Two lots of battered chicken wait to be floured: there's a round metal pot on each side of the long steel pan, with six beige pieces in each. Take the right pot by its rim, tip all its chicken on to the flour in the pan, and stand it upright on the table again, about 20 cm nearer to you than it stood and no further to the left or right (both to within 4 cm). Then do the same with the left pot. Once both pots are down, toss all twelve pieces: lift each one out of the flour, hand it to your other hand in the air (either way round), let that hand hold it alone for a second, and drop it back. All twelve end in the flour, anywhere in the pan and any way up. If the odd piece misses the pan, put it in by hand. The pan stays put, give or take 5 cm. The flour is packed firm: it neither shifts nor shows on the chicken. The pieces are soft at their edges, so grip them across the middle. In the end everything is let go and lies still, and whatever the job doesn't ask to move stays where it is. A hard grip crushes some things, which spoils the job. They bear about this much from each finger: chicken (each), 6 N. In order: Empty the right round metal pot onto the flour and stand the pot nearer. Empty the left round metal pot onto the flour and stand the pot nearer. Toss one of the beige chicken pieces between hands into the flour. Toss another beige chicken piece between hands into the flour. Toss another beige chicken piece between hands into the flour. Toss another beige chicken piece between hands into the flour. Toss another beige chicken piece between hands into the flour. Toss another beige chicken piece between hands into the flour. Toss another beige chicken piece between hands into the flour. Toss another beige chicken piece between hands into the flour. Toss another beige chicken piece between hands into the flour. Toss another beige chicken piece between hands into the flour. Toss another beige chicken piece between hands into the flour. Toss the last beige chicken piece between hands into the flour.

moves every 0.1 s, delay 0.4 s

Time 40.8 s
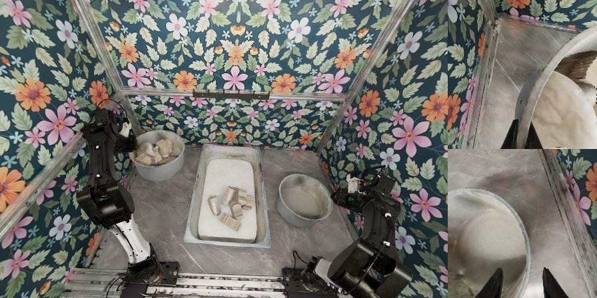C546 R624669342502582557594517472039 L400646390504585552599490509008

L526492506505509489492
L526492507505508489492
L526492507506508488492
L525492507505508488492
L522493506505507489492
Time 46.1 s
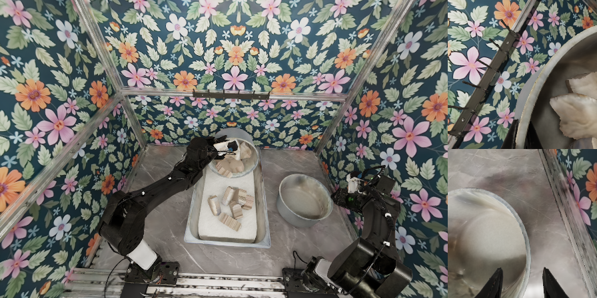C546 R624669342502582557594517472039 L505631394558506581540584464008

L478426509530484489492
L477429510528483489492
L477430510527483489492
L477431509526483488492
L480436504531487491492
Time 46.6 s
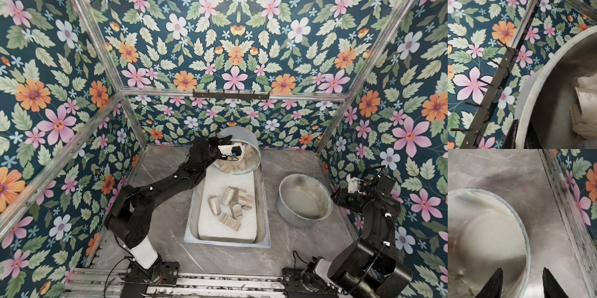C546 R624669342502582557594517472039 L510631394565500576533590473008

L484444498534492495492
L489456486536498499492
L492467477536501502492
L491477469536504504492
L490485465535504505492
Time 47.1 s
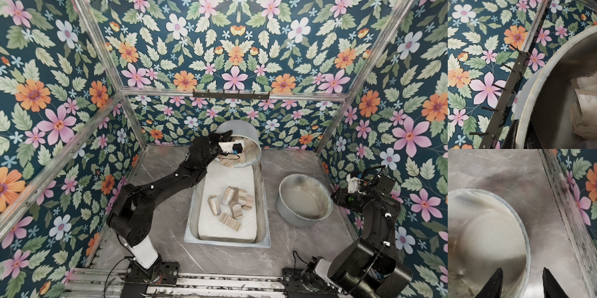C546 R624669342502582557594517472039 L510625396563492577533593482008

L487490465534504506492
L485490467533503506492
L483484473530501503492
L482483477529499501492
L482487480525498500492
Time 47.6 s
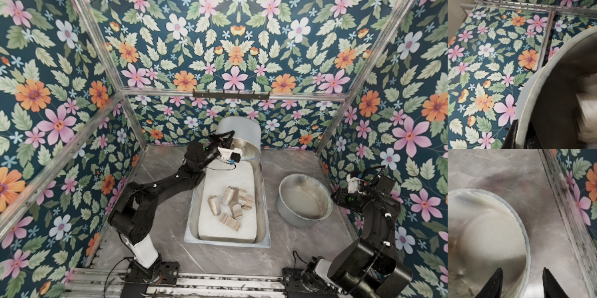C546 R624669342502582557594517472039 L512621389574476562524597508008

L482499485520497501492
L484512492513496503492
L486520499507495503492
L488529504501494504492
L490536508497494505492
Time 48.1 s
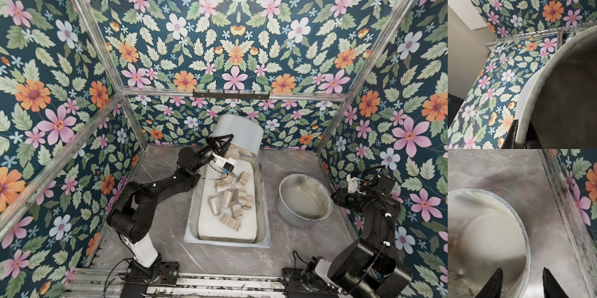C546 R624669342502582557594517472039 L510616380583463543522591535008

L490541511495494506492
L491539515493493504492
L492537518490492503492
L494536521488491501492
L494537523487490501492
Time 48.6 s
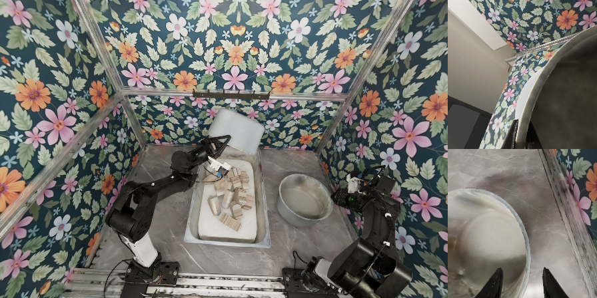C546 R624669342502582557594517472039 L507611374585457529523581554008

L494537524486489501492
L494538525485489500492
L494534525485490500492
L494526524487490499492
L494516521491491498492
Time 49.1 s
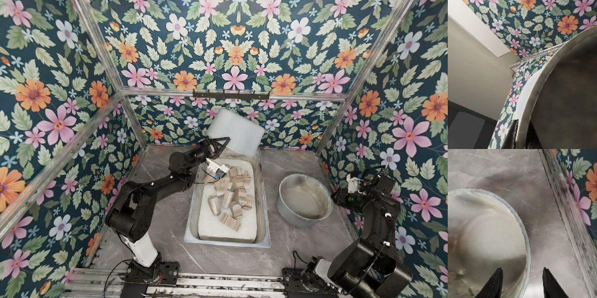C546 R624669342502582557594517472039 L507612372587457525522579558008

L494507515495493497492
L495500509498495497492
L496496503500497498492
L498495499
L500496497
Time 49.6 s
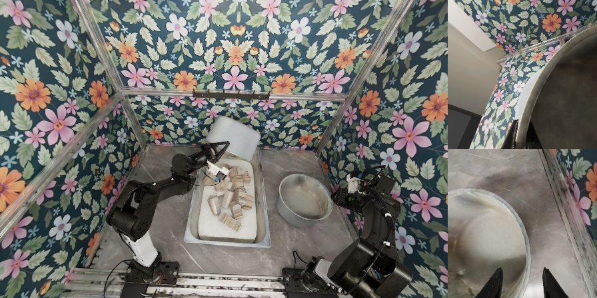C546 R624669342502582557594517472039 L506621376586463534517585549008

L500497496
L501497495
L501497496
L501497496
L500496496
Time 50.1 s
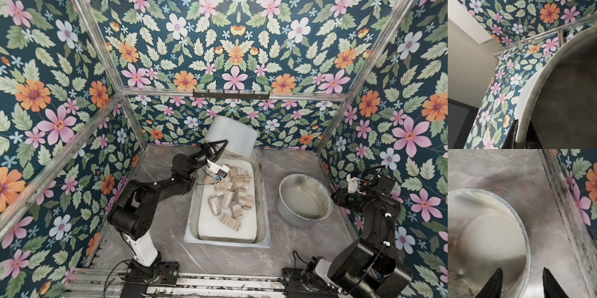C546 R624669342502582557594517472039 L505622379584463540516586548008

L500496496
L498495498499500497492
L495494500496498495492
L489491504491495490492
L482487508487492486492
L474482510484490483492
L467481511482489481492
L462483510480489480492
L456487511479489480492
L451490511478489481492
L450493510478490481492
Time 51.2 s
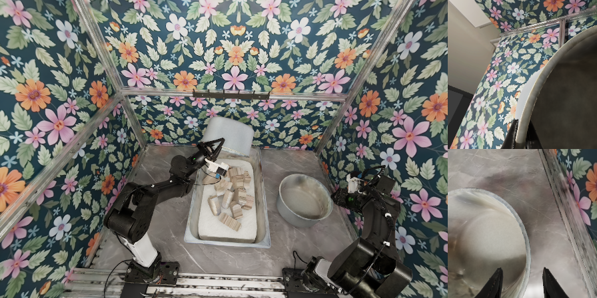C546 R624669342502582557594517472039 L501620380577460549522590539008

L463497508482493485492
L465500506483494485492
L463503505482495485492
L466505504483496487492
L461503503483495486492
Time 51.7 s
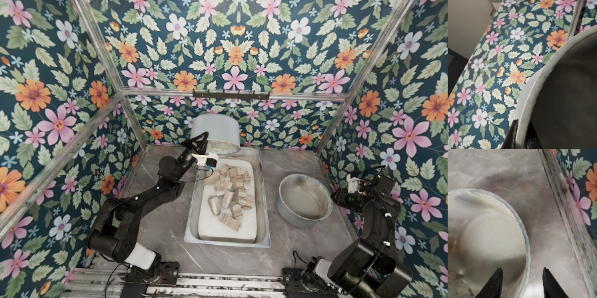C546 R624669342502582557594517472039 L484614382560459569535591524008

L460503501484495485492
L464505500484496485492
L462508500484496485492
L460510500483496484492
L461512500484497484492
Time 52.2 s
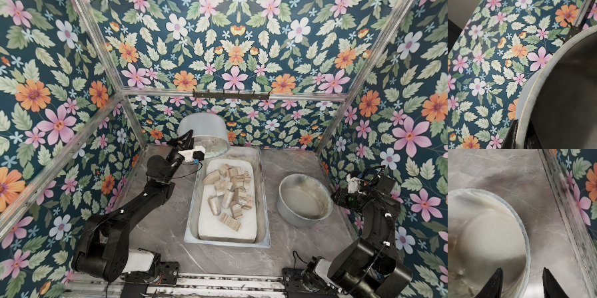C546 R624669342502582557594517472039 L469613383547464580545589514008

L462515499483497484492
L464518498484499484492
L466521497484500484492
L466524497484500484492
L467525496484500483492
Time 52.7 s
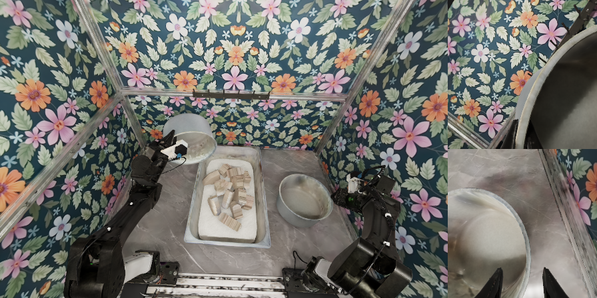C546 R624669342502582557594517472039 L451614382532471590556583507008

L468525496484500483492
L468524495484500482492
L467524494484500482492
L470522494485500482492
L470520494485500481492
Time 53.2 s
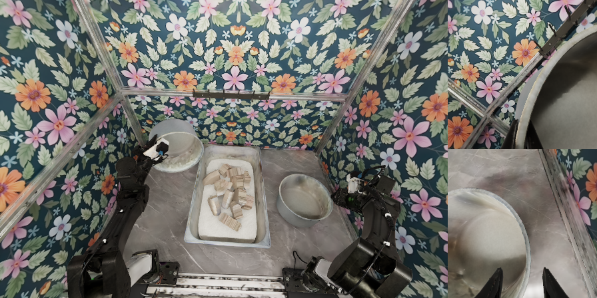C546 R624669342502582557594517472039 L434619381519482597566575500008

L470517494485500480492
L475510495487501482492
L474506494487500481492
L473507495486500480492
L479509497487500481492
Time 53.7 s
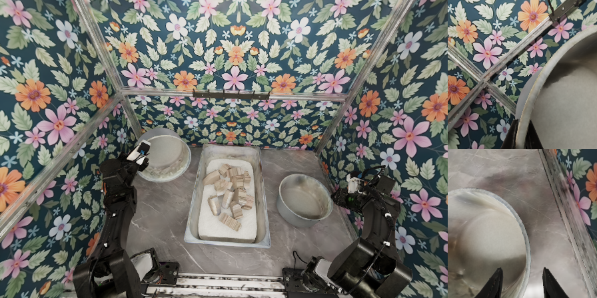C546 R624669342502582557594517472039 L416628378507498600577564496008

L476517497485499479492
L475523496482498476492
L473529494480497473492
L472532492480495473492
L481541492480496472492
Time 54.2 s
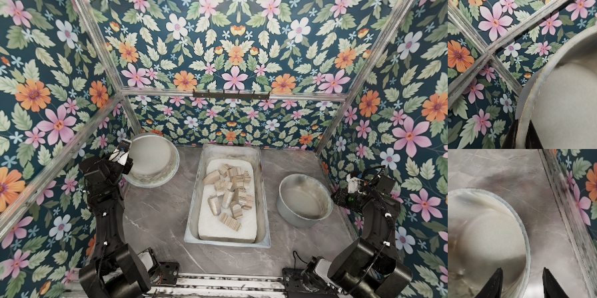C546 R624669342502582557594517472039 L402630374498510599584554496008

L488548492480496471492
L498540495484499474492
L501541495485497474492
L501542494485495474492
L502532496488495478492
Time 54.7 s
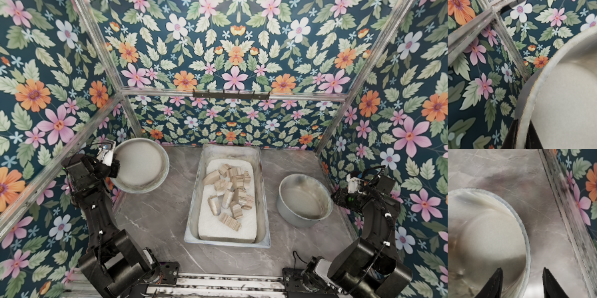C546 R624669342502582557594517472039 L388638371490532594593537497008

L503538495486494476492
L504542494485492475492
L506549492483491472492
L508554490481490471492
L511556488480489470492
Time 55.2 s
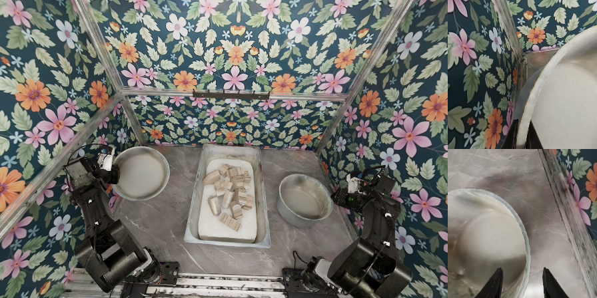C546 R624669342502582557594517472039 L385652368490549586598522499008

L514555487480489470492
L515541490485491474492
L517537491486492475492
L519533492488493476492
L520533492488493476492
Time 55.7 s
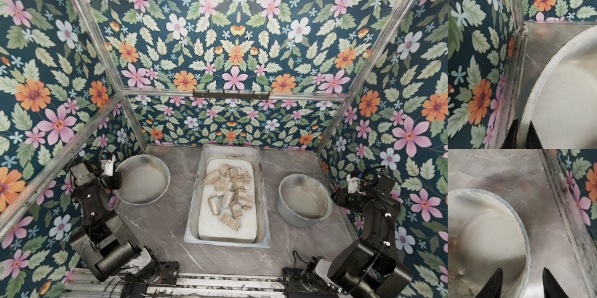C546 R624669342502582557594517472039 L383667365490567574599506508008

L520528493490495478492
L521525495492496480492
L521523496494498482492
L521524497495498482492
L521525497495498482492
